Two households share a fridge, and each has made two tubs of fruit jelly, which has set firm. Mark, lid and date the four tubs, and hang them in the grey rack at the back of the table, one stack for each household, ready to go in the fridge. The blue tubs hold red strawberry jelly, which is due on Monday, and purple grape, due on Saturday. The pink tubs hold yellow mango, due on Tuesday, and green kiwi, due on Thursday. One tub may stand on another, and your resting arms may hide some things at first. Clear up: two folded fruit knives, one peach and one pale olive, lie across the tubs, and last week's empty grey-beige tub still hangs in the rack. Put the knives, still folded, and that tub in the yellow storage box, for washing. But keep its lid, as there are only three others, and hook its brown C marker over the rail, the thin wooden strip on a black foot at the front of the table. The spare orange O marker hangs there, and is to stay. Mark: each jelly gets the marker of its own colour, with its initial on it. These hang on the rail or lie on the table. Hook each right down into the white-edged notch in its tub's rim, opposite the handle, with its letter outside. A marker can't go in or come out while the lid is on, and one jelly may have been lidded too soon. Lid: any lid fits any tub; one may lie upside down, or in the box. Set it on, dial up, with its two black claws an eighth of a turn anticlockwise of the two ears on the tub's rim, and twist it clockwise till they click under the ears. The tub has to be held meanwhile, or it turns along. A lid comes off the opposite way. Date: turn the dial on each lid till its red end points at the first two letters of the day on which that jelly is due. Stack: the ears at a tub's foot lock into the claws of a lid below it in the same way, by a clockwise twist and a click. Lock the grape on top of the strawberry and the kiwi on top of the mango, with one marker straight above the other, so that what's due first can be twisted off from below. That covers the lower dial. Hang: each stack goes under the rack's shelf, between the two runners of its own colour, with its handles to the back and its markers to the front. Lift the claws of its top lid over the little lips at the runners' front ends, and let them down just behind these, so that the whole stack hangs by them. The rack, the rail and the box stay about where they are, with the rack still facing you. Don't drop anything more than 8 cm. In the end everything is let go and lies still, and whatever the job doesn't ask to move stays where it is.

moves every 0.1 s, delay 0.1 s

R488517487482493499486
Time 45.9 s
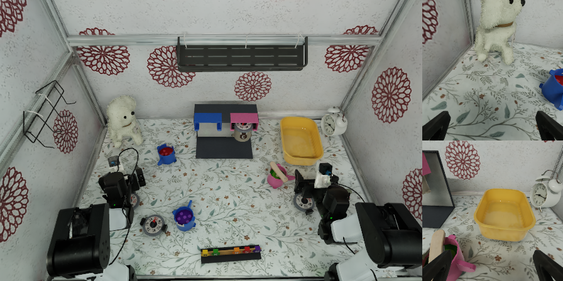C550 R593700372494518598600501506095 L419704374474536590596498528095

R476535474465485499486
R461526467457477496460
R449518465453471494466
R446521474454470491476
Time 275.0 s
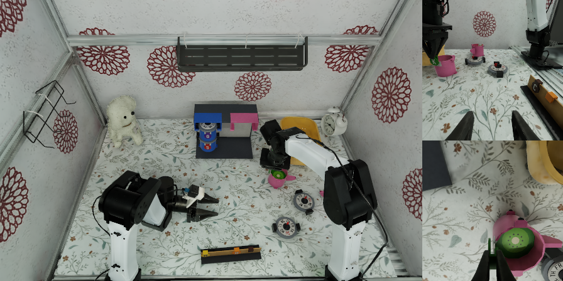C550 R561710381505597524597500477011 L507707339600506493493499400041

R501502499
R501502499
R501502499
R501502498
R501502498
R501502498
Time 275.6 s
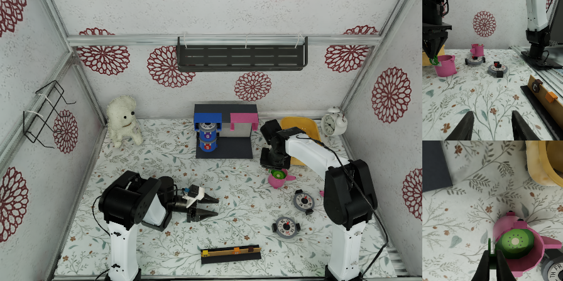C550 R561710382505597525597501478011 L507707339600506493493499400041

R501502498
hold
hold
hold
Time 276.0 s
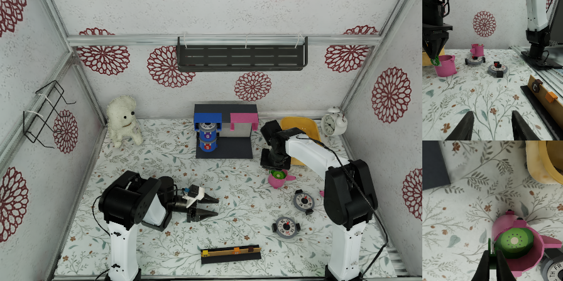C550 R561710381505597524597500478011 L507707339600506493493499400041

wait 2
R500502502501501500490
R500505503
R500509502
R500511502
R500514501
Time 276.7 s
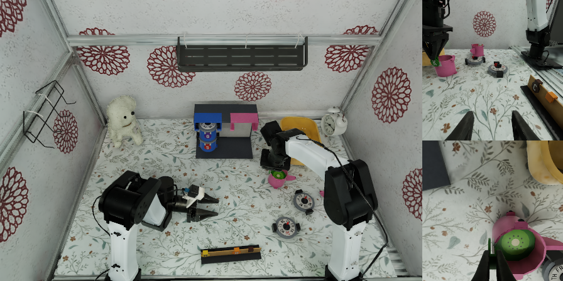C550 R561711381505597525597501478011 L507707339600506493493499400041

R500515502
R500516500
R500516499499501499490
R500512500
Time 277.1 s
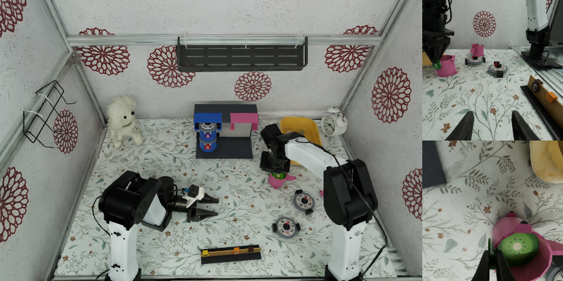C550 R562714381505597525597501478011 L507707339600506493493499400041

R500509501
R500508501
R500508500
R500508500
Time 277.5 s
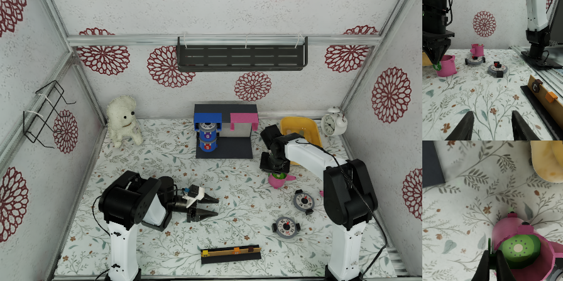C550 R562715381505597526597501478011 L507707339600506493493499400041

R500509500
R500508500
R500508500
R500508500
R501506500
R501502500
hold
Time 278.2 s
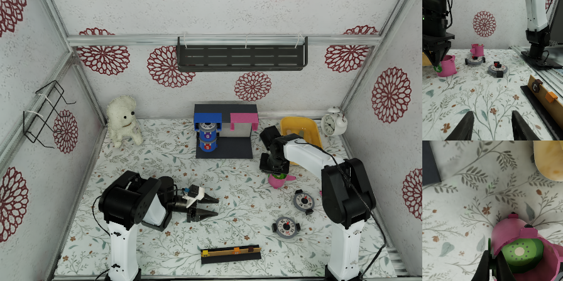C550 R562717381505597524597500477011 L507707339600506493493499400041

hold
R501500500500500500518
R501500500500500500518
R500501500500500500515
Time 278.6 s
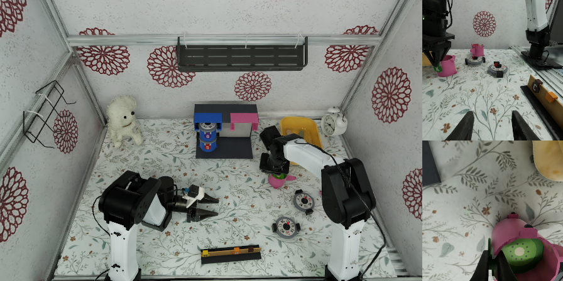C550 R562717381506597524597500477019 L507707339600506493493499400041

hold
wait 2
R498479493499499500500
R497459486499497501500
R508448480498493502508
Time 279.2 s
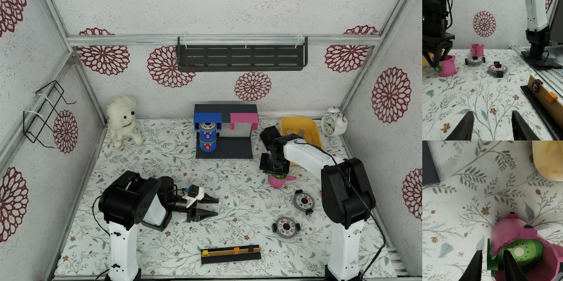C550 R562717380506597523597499477027 L507707339600506493493499400041

R517440478498489504508
R537445469496483505527
R556457461493480504523
R569469454490477502534
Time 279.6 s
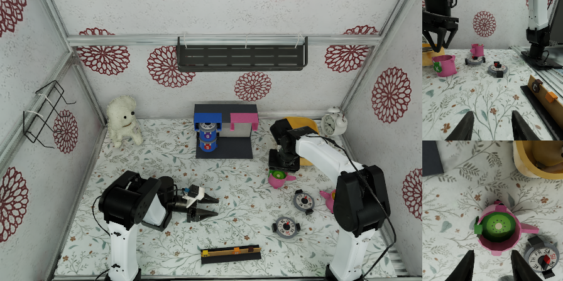C550 R570703376503598522599501484051 L507707339600506493493499400041

R570479449488474501523
R567483451489471501528
R565485453490470501516
R564493456489470501509
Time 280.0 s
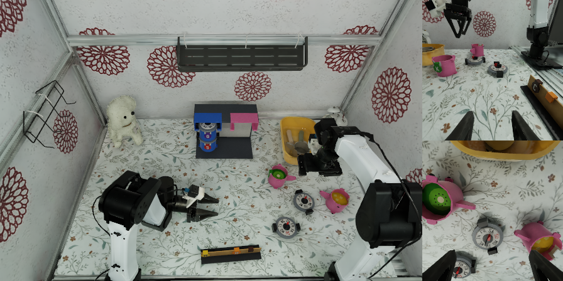C550 R597698365502599512600498498090 L507707339600506493493499400041

R563501461489471501500
R548510472492475500500
R535516482495478500500
R515524490496483501500
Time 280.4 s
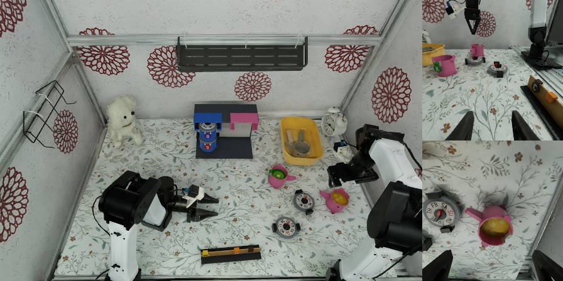C550 R619698356503600505599497516094 L507707339600506493493499400041

R504526495498487501500
R498521496498492502500
R497515495498495502500
R497507497499497502500
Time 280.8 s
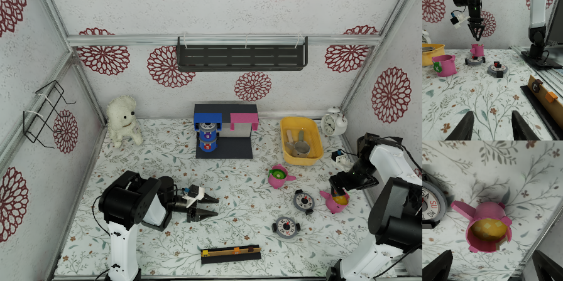C550 R622706354502600500596498526094 L507707339600506493493499400041

R497503497500497502500
R497501497500497502500
R496500497500497502500
R496500496499498502500
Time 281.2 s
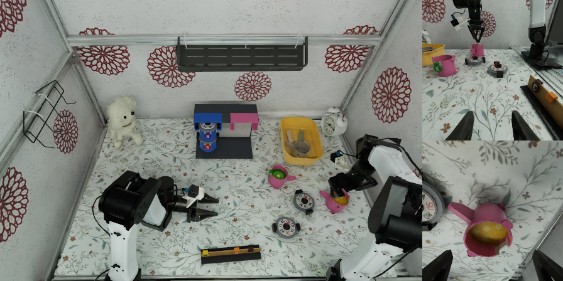C550 R622708354503600501596497527094 L507707339600506493493499400041

R496499496499498503500
R496499497499498502500
R496499497
R496499497
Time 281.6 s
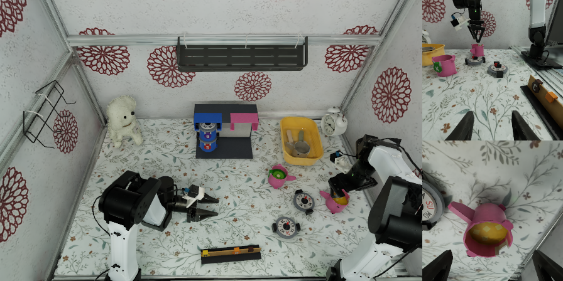C550 R622708354503600501596497529094 L507707339600506493493499400041

R497499497
R497499498
R498499499
hold
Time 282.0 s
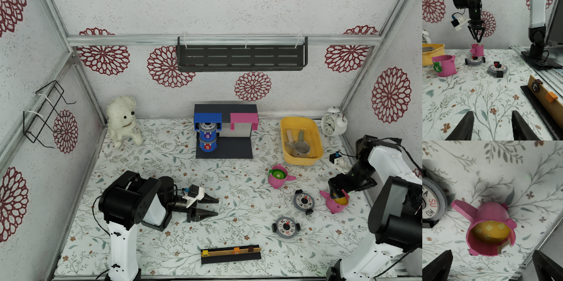C550 R621708353501600500595499530094 L507707339600506493493499400041

hold
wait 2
R501509505503500499500
R501519509505499499500
R501525508504499499500
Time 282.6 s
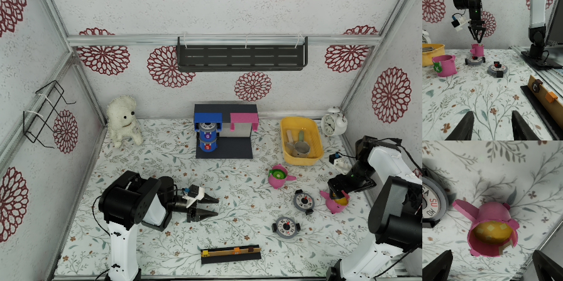C550 R621709353500600499596500530094 L507707339600506493493499400041

R502525509504499499500
R502521508503499499500
R501519505501499500500
R500514505
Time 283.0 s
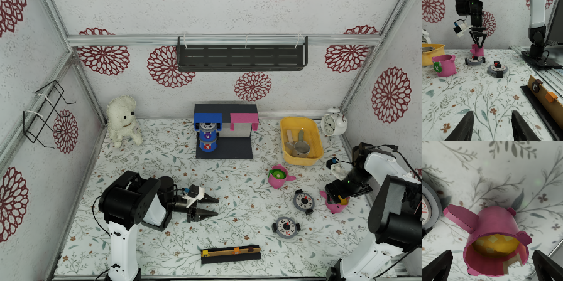C550 R620716352500600500595500530094 L507707339600506493493499400041

R501509506
R501506506
R501506505
R501506504
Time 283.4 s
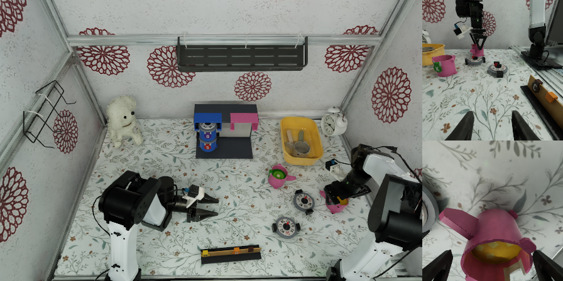C550 R620717352500600500595500530094 L507707339600506493493499400041

R501506504
R501505503
R501503502
hold
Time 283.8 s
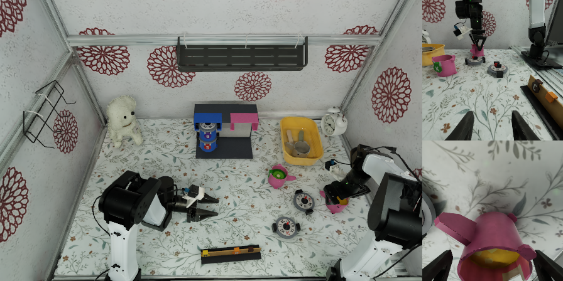C550 R620719353500600500595500530094 L507707339600506493493499400041

hold
hold
hold
R499500500499500500460
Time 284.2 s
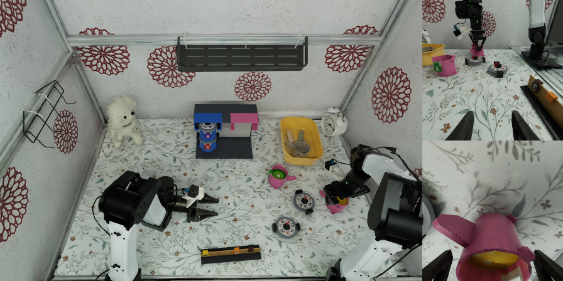C550 R621719353500600501595500531094 L507707339600506493493499400041

R500500500499500500460
R500500500500500500460
R500499500500500500460
R500499500500500500460
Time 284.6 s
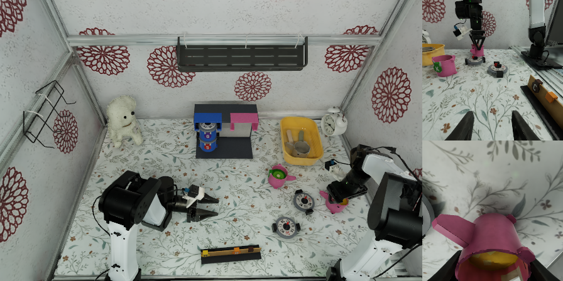C550 R621719353500600501595500531068 L507707339600506493493499400041

R500499500500500500460
R496479494498500500490
R492458488497499501490
R480436487497498501490
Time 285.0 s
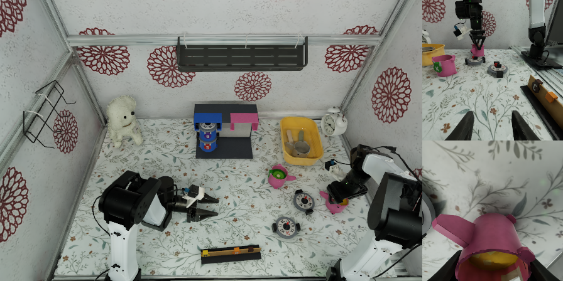C550 R620718352500600499595501531068 L507707339600506493493499400041

R469420489499497500490
R452417491501495499490
R442422489500495499490
R433436487500495500490
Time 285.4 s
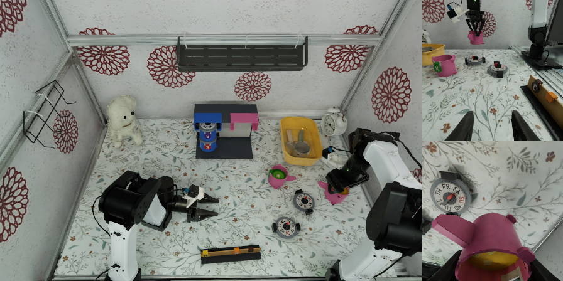C550 R611697353500600500593500538068 L507707339600506493493499400041

R430446488500496500490
R425464491500497500490
R422477496500498500490
R419492501502498501490
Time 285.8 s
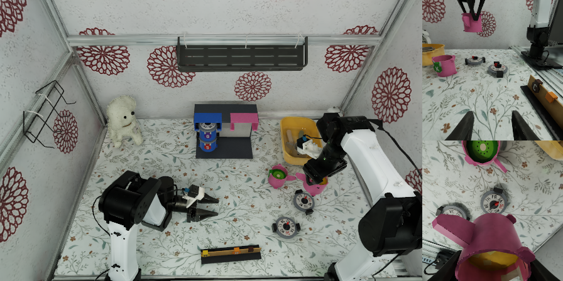C550 R586683353500600501587499549068 L507707339600506493493499400041

R419503507503499502490
R422519508504499503490
R424528510505499503490
R430540511506499504490
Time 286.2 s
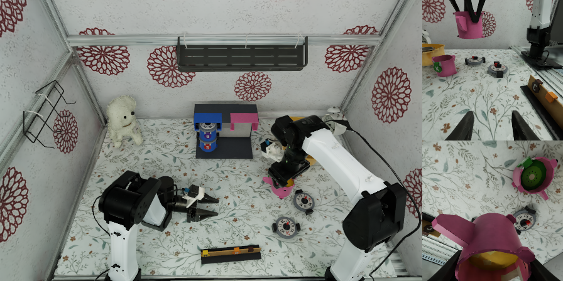C550 R559686352500600500581500558068 L507707339600506493493499400041

R435550511506499504490
R451555510505500503490
R463553511504500503490
R478543510504500502490
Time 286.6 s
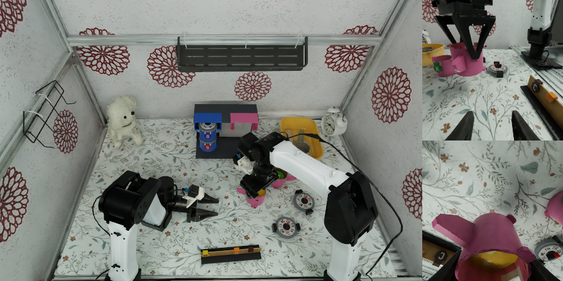C550 R541703351500600499578500563068 L507707339600506493493499400041

R487535509504499502490
R493525506504500502490
R495518504504500501490
R496513503503500501490
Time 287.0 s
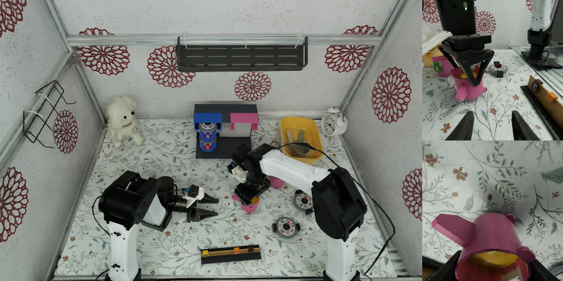C550 R538716352500600499577501564068 L507707339600506493493499400041

R497510502502500500490
R498507501
R498503501
R498502501
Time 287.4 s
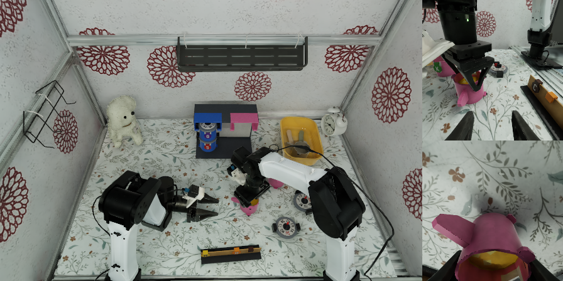C550 R538718352500600499577501564068 L507707339600506493493499400041

R499501500
R499501500
hold
hold
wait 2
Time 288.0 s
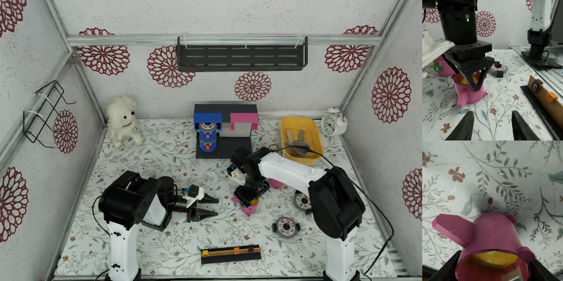C550 R538718352500600499577500564068 L507707339600506493493499400041

hold
hold
hold
hold
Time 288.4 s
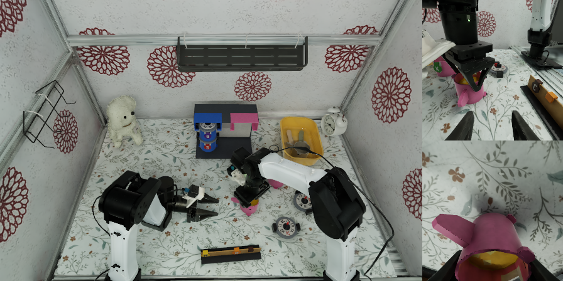C550 R538718352501600500577500564068 L507707339600506493493499400041

R500501500500500500528 L494505488492498513500
R500501500500500500528 L487509475483497525500
R500501501500500500525 L472505453487496539500
R499497503 L459511433488497550500
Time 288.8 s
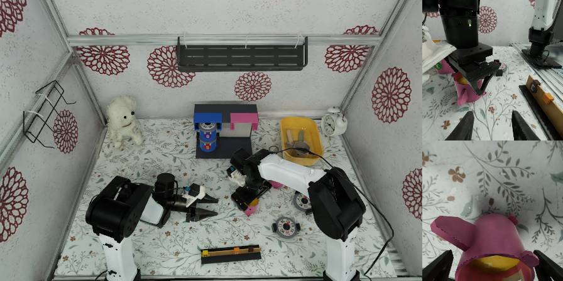C550 R538719351500600500577499564094 L507705338599513495495497400041

R501481501499501500500 L447513420493495561495
R503464499 L437506410499495569495
R501461500 L438500409503494568500
R501463500 L438499412505493566500
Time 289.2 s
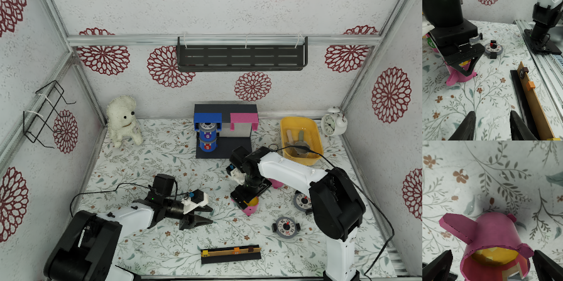C550 R537716352500600500577500564094 L502702328591542500503495400037

R503473498 L449513426503492557500
R504480498500501500500 L461528448500491545500
R504486497 L477543478494489533500
R503487498 L490544498492489523500
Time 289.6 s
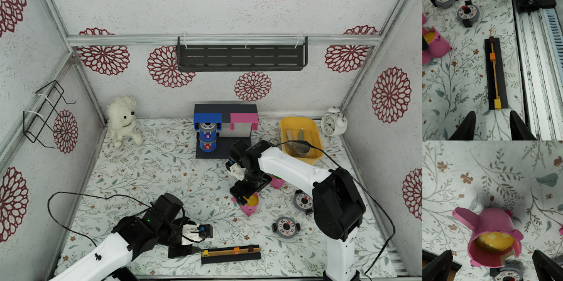C550 R537711352501600500577500564094 L495700306565576505500507400037

R503487499 L495534503494491514500
R503487500 L496524502496494508500
R501487500 L498510502499495503500
R500488501 L500505502500497501500
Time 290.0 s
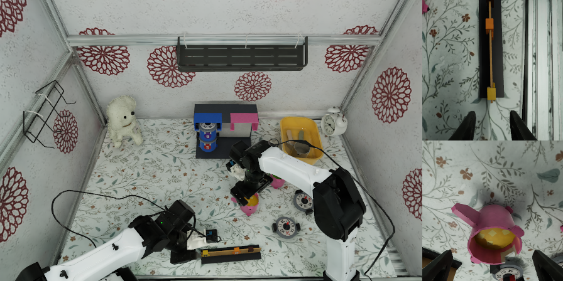C550 R537710351502600499577500564094 L492711305551586503506500400037

R499492502 L499504501
R500498501 L499504501
L498504500
R501502500 L498503500
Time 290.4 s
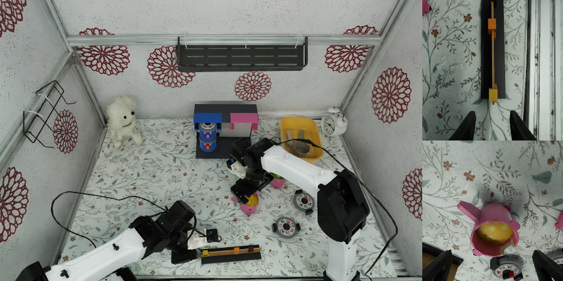C550 R537707352500600501577500564094 L493711305551586504507500400037

R500502500 L498503499
R500502500 L499502499
R500502500
R500502500
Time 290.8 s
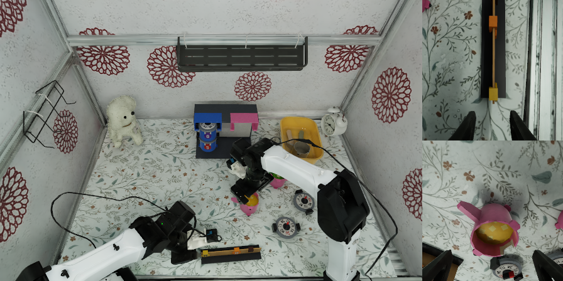C550 R537707352500600501577500564094 L492712305550586504508500400037

R500502500
R500502500
R501502500
R500502500 L511503503501499499500
R500502500 L521507506503498497500
R500502500 L521512505502498498500
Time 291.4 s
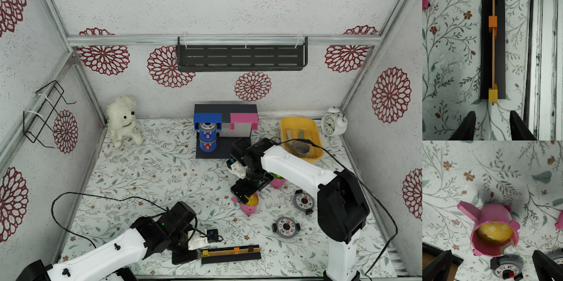C550 R537707352500600501577500564094 L494713305550587504508500400037

R500502500 L516513506502497498500
R500502500 L510511505501497499500
R500502500 L506509503500498500500
L504505502
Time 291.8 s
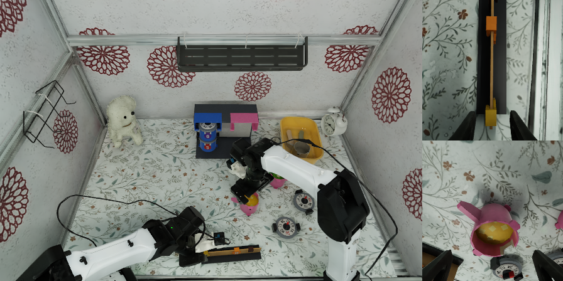C550 R537707352500600501577500564094 L497718305549587504509500400037

R500502500 L502501503
R500502500 L502499502
L501499502
hold
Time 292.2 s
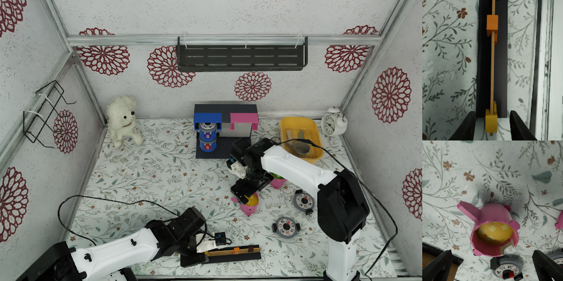C550 R537707352500600501577500564094 L498719305549587504510499400037

hold
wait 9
R515491498500508500500 L500500500500500500463
R529482497500516501500 L500500500500500500463
R553472492504525502500 L500500500500500500484
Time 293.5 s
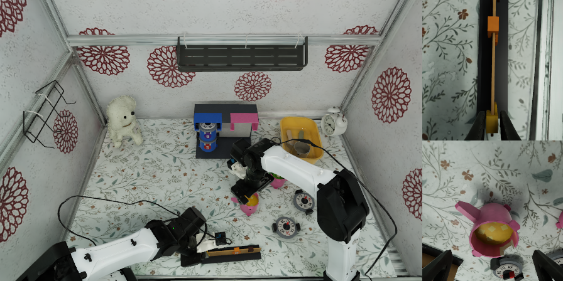C550 R539708352501600499579500561094 L498719305549587504510500400013

R569460487509529503500 L500500500500500500490
R579455476511532503500 L497485498500500500490
R581457472511532502500 L494469495499499501490
R583465468510533501500 L498454500501494500490
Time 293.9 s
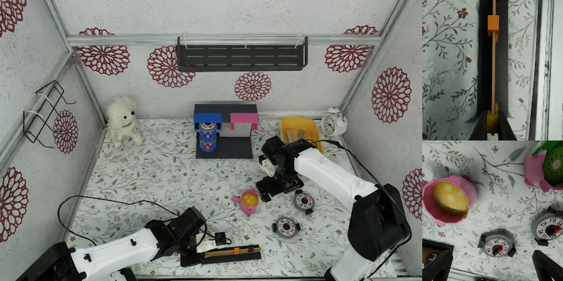C550 R561700347499600504594500534094 L497718305548587504510499400010

R584471466508532500500 L503444506502489499490
R583474468509530499500 L515454519501479500490
R581475470510528498500 L525465529499470502490
R574481477511525497500 L540474543499460501490
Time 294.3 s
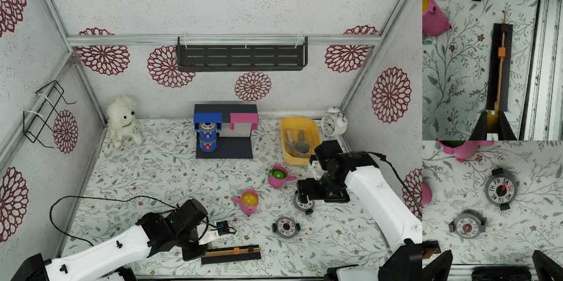C550 R589691337500599514600501495094 L501702309550586513520503402010

R568486483512521497500 L550476553499452500490
R546498493510512497500 L552479557501447500490
R528506502509506497500 L551480559502445500490
R509509506506500497500 L547485557502444501490
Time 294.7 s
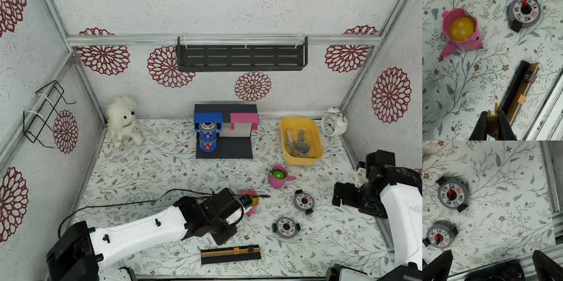C550 R611689331507598520594500466094 L518698322538588528557502418010

R504508505505499498500 L542490555501444503490
R502501506505499498500 L540495553501447503490
R502497505505499498500 L539498551501450503490
R502493506505499498500 L530505545502458500490
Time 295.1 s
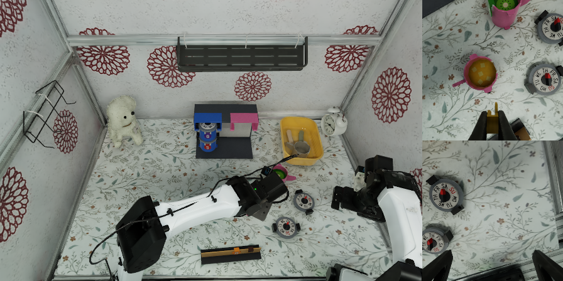C550 R612694331507598520594500466094 L539695340520588543589502455011

R502493505505499498500 L521511538502464499490
R501493504505499498500 L503521522502475500490
R501493504504499498500 L497526513502483501490
R501494503504499499500 L488523505501490503490
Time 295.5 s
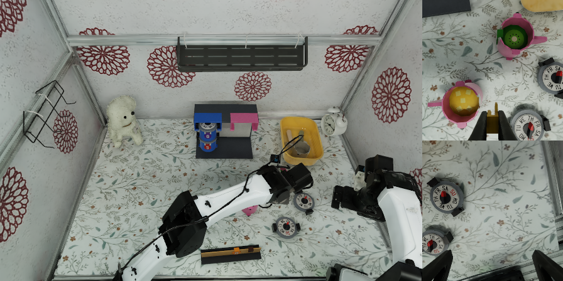C550 R612693331508597521594500466094 L550700350509587548599498484011

R501496502503499499500 L488519503501494504490
R501497502 L490513503501496503490
R500498501 L492507504502497503490
L494501505503497502490
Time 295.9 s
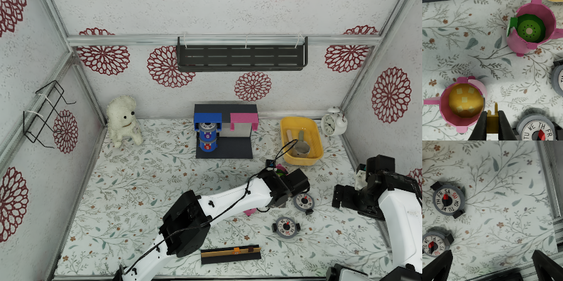C550 R612692332509597524594500466094 L548705349505588547599500489011

L495499505503498502490
L494499505503498502490
L494499505502498502490
L494499504502498502490
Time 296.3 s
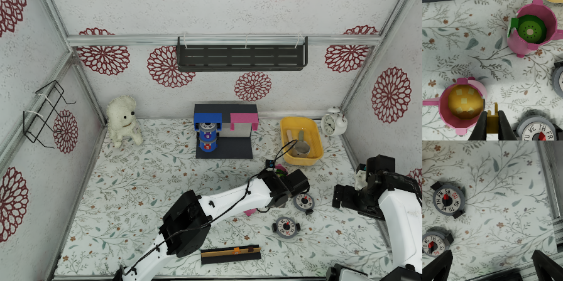C550 R612692332509597524594500467094 L547706350505588548599500490011

L496499503
L496499502
L497499501
L498500501
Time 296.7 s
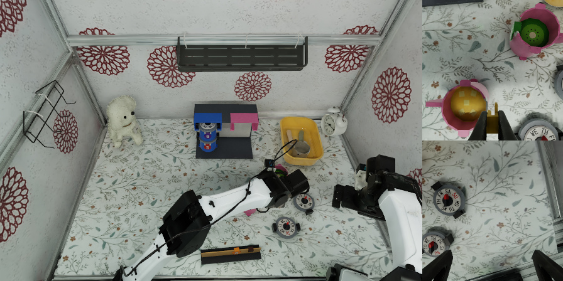C550 R612692332509597524594500467094 L547705351504587550600501491011

hold
hold
hold
hold
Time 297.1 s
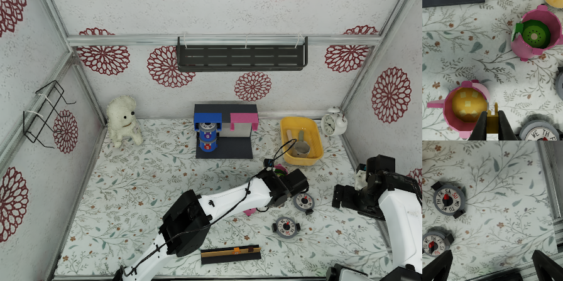C550 R612692332509597524594500467094 L546705351503587550600501491011

hold
L500505501501501498490
L500511503501502497490
L495515501500502499490
L495507500500502498490
L500495501501502497490
